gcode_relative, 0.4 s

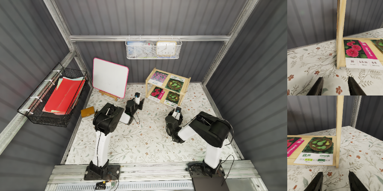R 361 -198 83, 87 -45 -18, -46 -89 1, 41. L 498 74 75, 87 -44 -20, -45 -89 0, 41. Camera -50 59 795, 63 -1 -78, -2 -100 -1

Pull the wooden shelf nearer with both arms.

T1 G91 G1 X28.3 Y-17.3 Z-13.8 A0.0 B-0.6 C-0.7 S39.7
T2 G91 G1 X30.8 Y-20.8 Z-3.5 A-0.5 B-1.1 C-0.7 S39.7
